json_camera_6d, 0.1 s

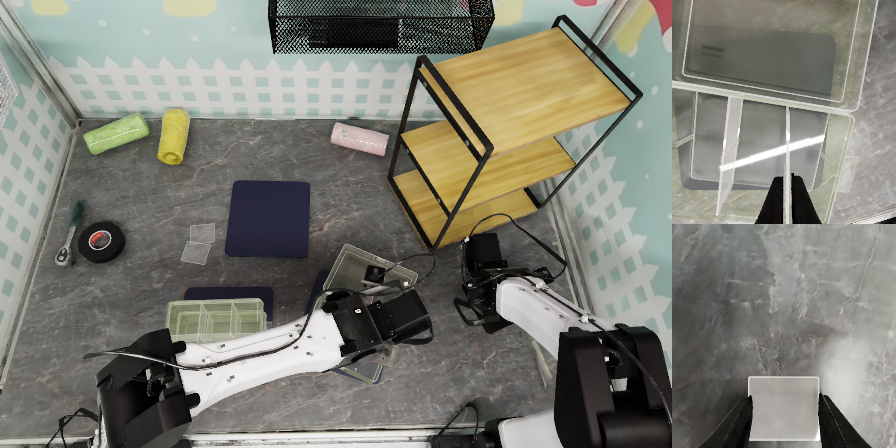R 314 167 892, 37 28 89, 37 83 -42, 47. L 47 198 783, 9 23 97, 97 21 -14, 7. Camera 863, 4 -47 -88
{"right": {"position": [0.314, 0.167, 0.892], "rotation": [0.852, -0.485, -0.199, 0.373, 0.828, -0.419], "gripper": 0.047}, "left": {"position": [0.047, 0.198, 0.783], "rotation": [0.236, -0.951, 0.201, 0.968, 0.211, -0.137], "gripper": 0.007}}

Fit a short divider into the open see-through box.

{"right": {"position": [0.312, 0.172, 0.894], "rotation": [0.859, -0.479, -0.179, 0.373, 0.826, -0.423], "gripper": 0.043}, "left": {"position": [0.047, 0.199, 0.785], "rotation": [0.405, -0.898, 0.170, 0.910, 0.378, -0.171], "gripper": 0.000}}
